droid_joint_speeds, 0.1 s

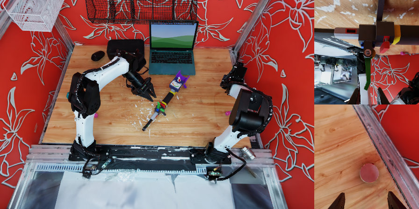R joints -16 98 52 1 9 3, 412 -454 73, 63 -34 -70, -42 -90 6, 56. L joints -31 118 100 -78 53 -84, 252 -7 150, -46 -65 -61, 83 -56 -3, 26. Camera -154 -33 869, 46 0 -89, 2 -100 1

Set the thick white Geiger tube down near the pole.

[-0.05, 0.10, 0.08, 0.00, -0.06, 0.04, 0.42, 0.00, 0.00, 0.00, 0.00, 0.00, 0.00, 0.73]
